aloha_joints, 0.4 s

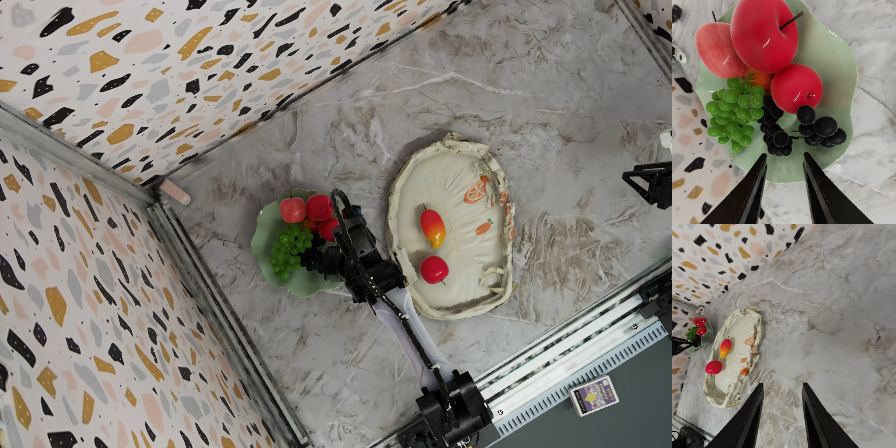R joints -4 49 38 -35 -24 20, 261 -260 172, 69 34 -64, -4 -86 -50, 38. L joints -3 106 78 -43 -15 32, 417 334 96, 35 23 -91, -45 -81 -38, 37. Camera 335 385 1430, 11 -7 -99, -50 -86 0
[-0.044, 1.845, 1.358, -0.743, -0.261, 0.558, 0.40, -0.077, 0.852, 0.662, -0.607, -0.412, 0.355, 0.41]

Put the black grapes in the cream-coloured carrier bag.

[-0.109, 1.986, 1.569, -1.011, -0.451, 0.279, 0.51, -0.077, 0.852, 0.662, -0.607, -0.412, 0.355, 0.42]
